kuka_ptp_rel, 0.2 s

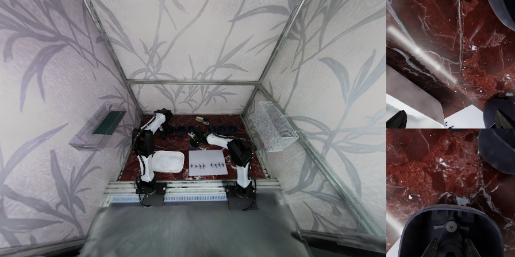R joints 41 116 78 -23 -1 -3, 359 17 56, 36 34 -87, 70 -72 1, 25. L joints -9 115 100 -79 7 -60, 357 220 126, -9 -11 -99, 76 -64 0, 90. Camera -140 32 867, 63 0 -78, 3 -100 2

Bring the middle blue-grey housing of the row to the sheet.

R: PTP_REL {A1 0.10, A2 -0.02, A3 0.03, A4 -0.07, A5 0.02, A6 0.06}
R: GRIP(18.3)
L: PTP_REL {A1 0.00, A2 0.01, A3 0.13, A4 -0.08, A5 0.00, A6 0.00}
L: GRIP(89.6)
